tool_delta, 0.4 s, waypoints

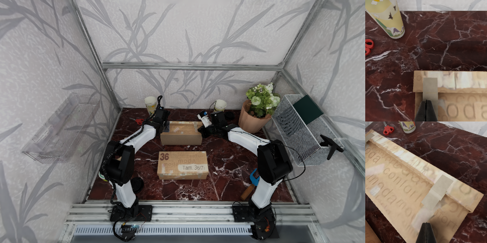R 114 739 567, -56 66 50, 76 18 62, 0. L -119 738 600, 0 73 68, 100 1 -1, 0. Camera 879, 1 76 65, 100 -1 0

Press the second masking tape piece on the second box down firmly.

R495500502500497501500 L480501505500493502500
